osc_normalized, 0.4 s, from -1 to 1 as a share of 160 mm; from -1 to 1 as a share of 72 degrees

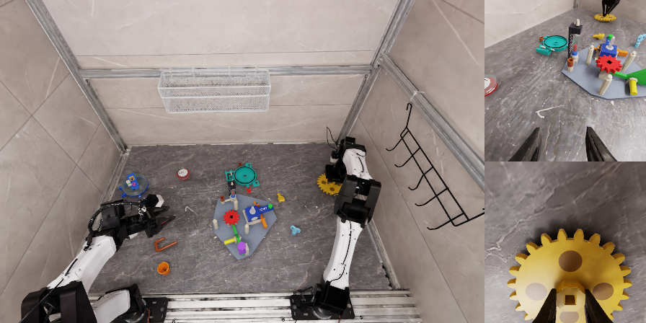R 480 -463 33, 12 -2 -99, -15 -99 0, 28. L 283 220 136, 53 -73 -43, -81 -59 0, 41. Camera -104 -50 896, 64 0 -77, -2 -100 -1

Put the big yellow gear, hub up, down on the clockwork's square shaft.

[-0.132, 0.423, 0.285, -0.011, -0.033, 0.133, 0.62, 0.000, 0.000, 0.000, 0.000, 0.000, 0.000, 0.13]
